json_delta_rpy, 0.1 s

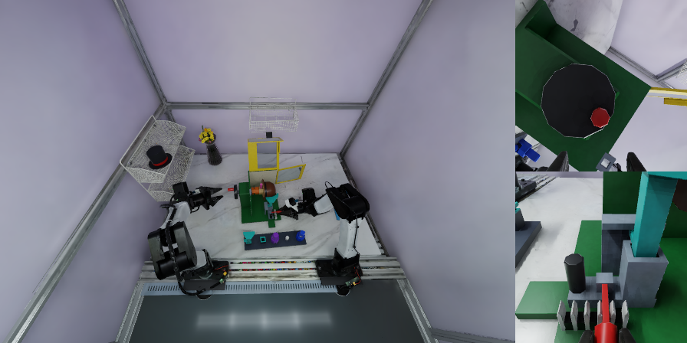R 274 -60 29, -7 97 -24, 100 8 1, 14. L 315 257 169, 52 -80 -31, 57 5 82, 37. Camera -126 80 892, 62 -2 -78, -2 -100 1

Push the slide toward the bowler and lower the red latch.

{"right": {"position": {"x": -0.1, "y": -0.3, "z": -0.8}, "rotation": {"roll": -0.1, "pitch": 0.1, "yaw": -0.2}, "grip": 0.10}, "left": {"grip": 0.40}}
